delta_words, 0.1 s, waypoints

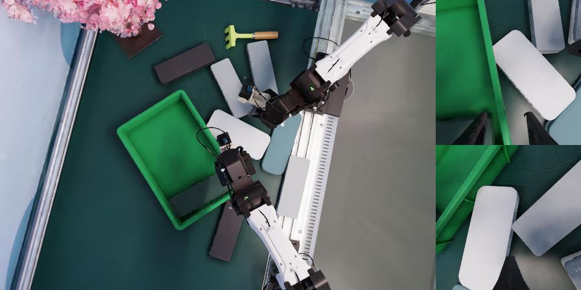R 103 1114 213, -60 79 -8, 28 30 91, 0. L 32 1079 81, -17 85 50, 93 -3 37, 48. Camera 1191, 0 99 11, 100 0 0

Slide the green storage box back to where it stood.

R down 1 away 1 tipright 1 L left 6 down 60 near 4 tipnear 5 ccw 12 tipright 1 close 7
